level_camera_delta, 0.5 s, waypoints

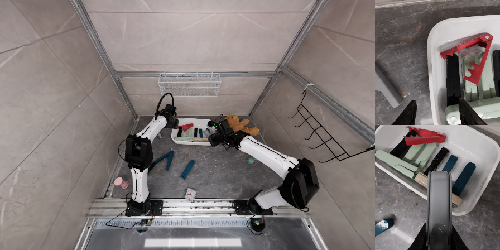R 159 631 412, -29 80 52, 88 1 47, 26. L -112 662 552, 7 88 46, 99 -1 -13, 51. Camera 801, 0 76 64, 100 0 0

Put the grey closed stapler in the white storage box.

R509501615501558498474 L421513478502451501501
